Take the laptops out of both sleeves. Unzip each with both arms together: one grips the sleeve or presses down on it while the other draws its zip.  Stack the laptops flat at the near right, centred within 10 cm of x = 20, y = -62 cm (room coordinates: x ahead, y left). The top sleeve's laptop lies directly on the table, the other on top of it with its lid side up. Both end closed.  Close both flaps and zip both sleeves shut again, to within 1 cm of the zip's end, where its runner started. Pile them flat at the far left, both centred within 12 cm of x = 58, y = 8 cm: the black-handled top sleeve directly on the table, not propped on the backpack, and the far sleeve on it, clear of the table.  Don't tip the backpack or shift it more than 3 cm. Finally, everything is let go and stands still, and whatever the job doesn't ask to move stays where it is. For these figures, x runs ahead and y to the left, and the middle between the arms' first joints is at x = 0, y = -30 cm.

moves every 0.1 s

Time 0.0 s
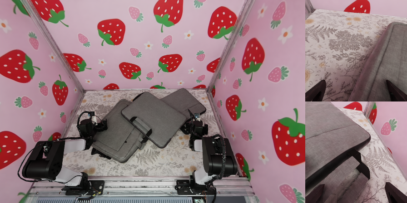C551 R575708364536548580593476472093 L399706370496550587600495507092

R488482493500500500460 L508480506500500500460
R477464486500500500460 L515460513500500500460
R469456481500500500463 L520453518502503501463
R471464478498501500482 L519457519503504503483
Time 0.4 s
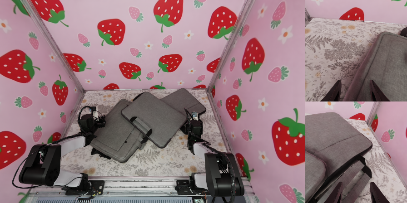C551 R566696361533544584594477476041 L404695374499547588600495504041

R478482478493503500491 L515479512499504504491
R477495477487499499500 L516495510497509508500
R473497476484494498500 L517498513499514511500
R482497482487495498500 L513499512500513510500
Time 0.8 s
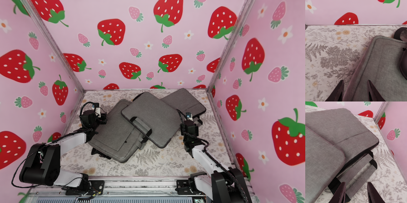C551 R556693354528552581595474484036 L408693378502549587600501497037

R479497481486493498500 L517498513501516511500
R475498478484491498500 L520495515502519512500
R478496483487492498500 L518493514503516509500
R475494481487491499500 L520494514503518510500
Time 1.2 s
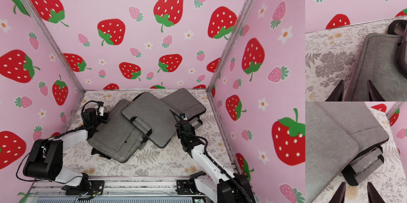C551 R549693350522562576595470497036 L412693381509550586598509484037

R472497478484489499500 L522494515503521511500
R475496482488491500500 L519493514503517509500
R474495481487490500500 L520494514503519510500
R471497478484489499500 L521496513503521511500
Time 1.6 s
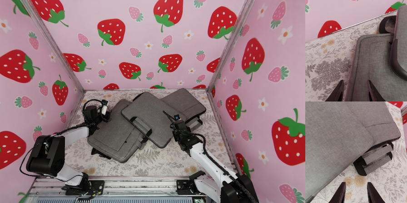C551 R540693344514572568594469514036 L417693385519550584593519467037

R476495483487491500500 L518496511502517509500
R473497481486490500500 L519497511502518510500
R472500476483489499500 L520497512502520511500
R476499480486491499500 L517497511502517509500
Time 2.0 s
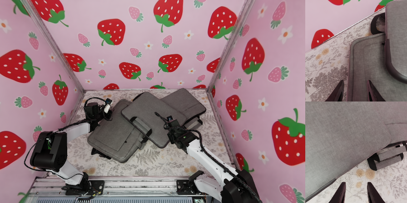C551 R530692339506581559591471530036 L421693388528551581584528454037

R473498480486490499500 L519498510502519510500
R472498476484489499500 L520499509502521511500
R476498481487491499500 L517498509502517509500
R474497479486490500500 L519499508502519509500
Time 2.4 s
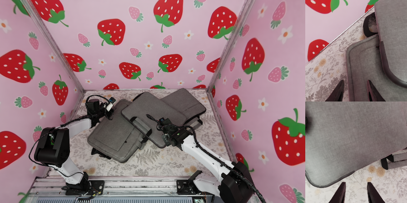C551 R522692334501588548586475544036 L425692392535553577573536442037

R472498476483489499500 L520500508501521511500
R476497480486490499500 L518500507501518509500
R474497479485489499500 L519500506501519509500
R473499474483488498500 L520502505501522510500
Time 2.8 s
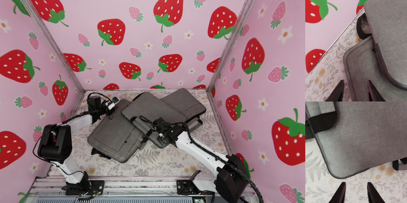C551 R513692329497593536580481557036 L429692395542556572559544432037

R477498479486490499500 L517502505501518508500
R474498477485489499500 L518502504501520509500
R473498474483487498500 L519503503500521511500
R477497479486489498500 L517502503500518508500
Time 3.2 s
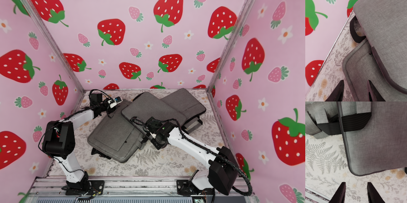C551 R504692324494597522573489568036 L432692398547559566543550425037

R477498478486488498500 L517503502500518508500
R481497477486489498500 L516505499499518508500
R478496477485488498500 L516504501499518508500
R485497482489491498500 L517504501499521509500
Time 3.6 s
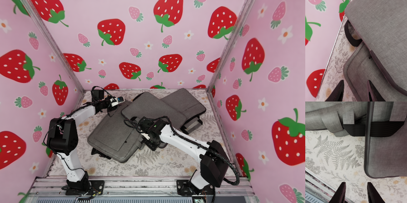C551 R496692319493599511565496576036 L435692400550563559527554420037

R495498487492495498500 L517505500499523511500
R501498490495497498500 L518506500499526512500
R502497493496498498500 L517508497499526513500
R501497495497498499500 L514509493497521509500
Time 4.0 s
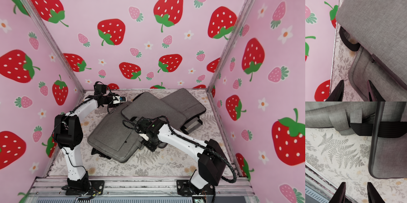C551 R496692318493600507564499577036 L438691404553568551503558419037

R501497495498498499500 L513509491497520509500
R500497496 L512509491497521509500
R500498497 L512507493497518507500
R500499498 L512508492497520508500
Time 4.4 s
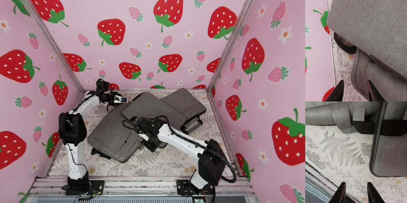C551 R496691317494600506563499578036 L440692405553573543484558420037

L511509491496522509500
L511509492497525511500
L510510489496526512500
L508512484494519509500
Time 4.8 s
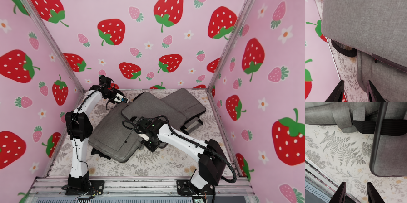C551 R496691317494600505562500578036 L442691408553578535462558428037

L505513481493513506500
L503513481492507503500
L502509487494504501500
L502507492496503501500
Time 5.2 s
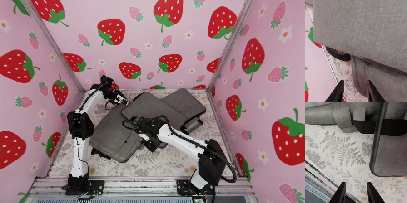C551 R496691317494600505562500578036 L443693404552581528455554429037

L503506494497502500500
L503505495497502500500
L503504497
L502502498
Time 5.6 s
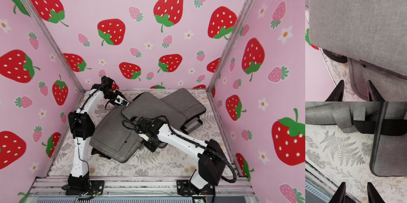C551 R496691317494600505562500578036 L443694403552582525453551428037

hold
L501498499
L501498500
L501498500
L501498500
L501498500
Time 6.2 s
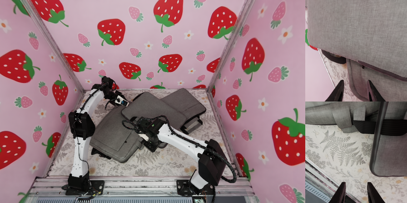C551 R496691317494600505562500578036 L443695403552582524453551428037

L501498500
hold
hold
hold
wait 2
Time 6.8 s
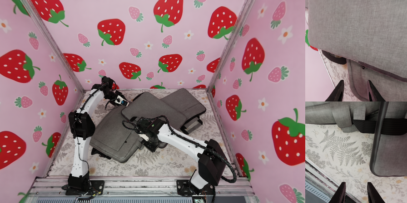C551 R496692317494600505562500578036 L443695403552582524453551428037

R502513508500503500464 L504506502
R503523514500505500464 L508512504500501502500
R504530519500506500486 L511517504500502502500
R501521518501505501500 L509517504
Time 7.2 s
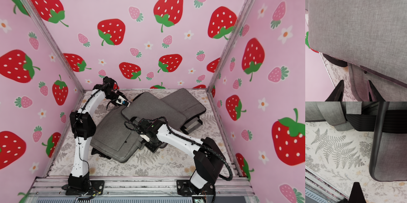C551 R498698317497600503564500577000 L446695403553582524452552429037

R498517516502504503500 L504521503498501503500
R497514513503503503500 L499520502498500503500
R498516512502503502500 L498520502498499503500
R499514511501503502500 L498518501498499503500
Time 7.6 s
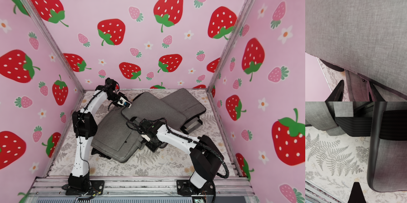C551 R498704320496600504567499575000 L447700403553582522451550429037

R499511510501503502500 L497517501498499503500
R499509509501502502500 L497515500498499503500
R498509507 L497514500498499503500
R499510507 L497514500498499503500
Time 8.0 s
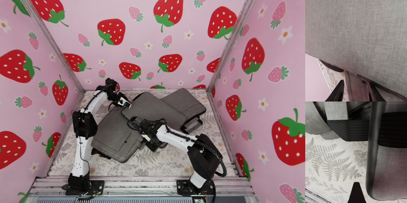C551 R498707321496600504568499574000 L448700403553582522451550429037

R500510506501502501500 L497514500498499503500
R500509506 L497514500498499503500
R499506506 L497513500498499503500
R499503506 L498509500
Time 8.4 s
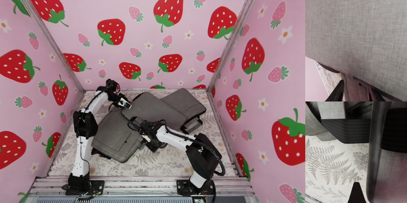C551 R498709322496600505568499574000 L447703403551584521451548428037

R499501506 L499504500
R500501505
R500501505
R500501505 L500498500
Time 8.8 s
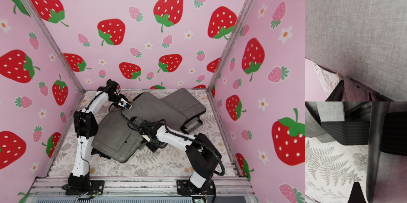C551 R498709322495600505568499573000 L447704403550584520450547427037

R500501504 L500498500
R500500503 L500498500
L500498500
L500498500
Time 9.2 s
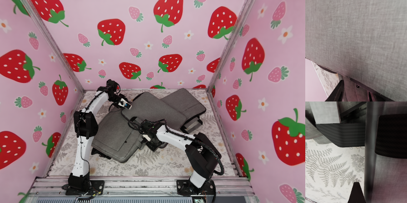C551 R498710323495600505569499573000 L447704403550584520450547427037

L500498500
L500498500
L500498500
L502499498500502500463
L503499496500503501463
L503499496500503500484
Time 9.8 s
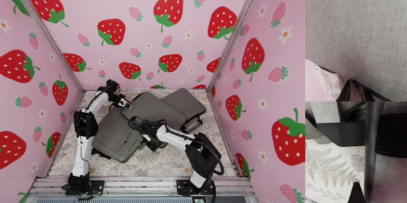C551 R498710323495600505569499573000 L447704403550584520450547427017

L503499496500503500484
L503499496500503500484
L503499496
L503499496
L503499496
L503499496
L503499497
L503499497
L503499498
L503499498
L503499498
L503499498
L502499498
L502499498
L502499499
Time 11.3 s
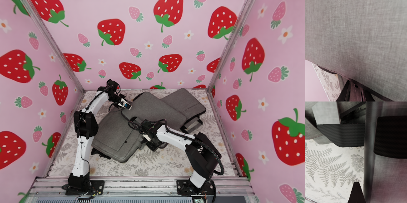C551 R498710323495600505569499573000 L447704402550584520449547428017

L502499499
L502499499
L502499500
L502499500
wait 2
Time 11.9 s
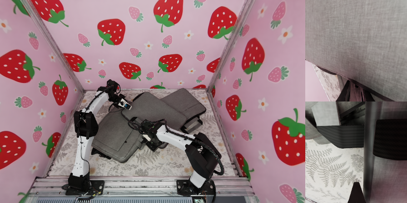C551 R498710323495600505569499573000 L447704402550585519448547429017

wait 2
L499498501
L499498502
L499498502
R507499505500503500500 L499499502
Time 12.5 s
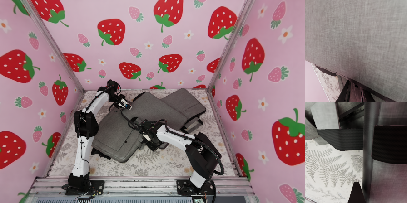C551 R498709323495600505569499573000 L448704402550585519447547429017

R514499511500507500500 L499498502
R525499517500511500500 L493498493496497502490
R532499520500514500500 L487498485492496504490
R534499521502514499500 L483498480487491506490
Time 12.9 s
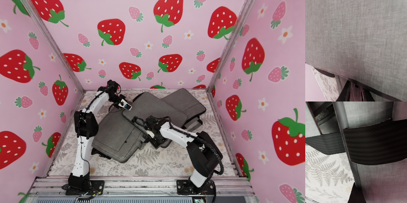C551 R504709327494600502577503564000 L448704400550585516447545427017

R532499522503513499500 L480498477484487509490
R527499520504510499500 L478499478483482510490
R525500519504510498500 L476498477482480512490
R523499521505510498500 L475498477481478512490
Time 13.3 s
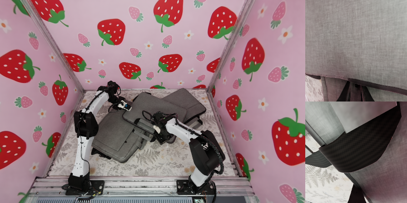C551 R512709332495600502584504554000 L446705393546588507454531417016

R522499523505509499500 L473497477481477513490
R519499527505509499500 L471497477482476512490
R516498530505508498500 L469498478482475512490
R511498533505507498500 L465499478483475511490
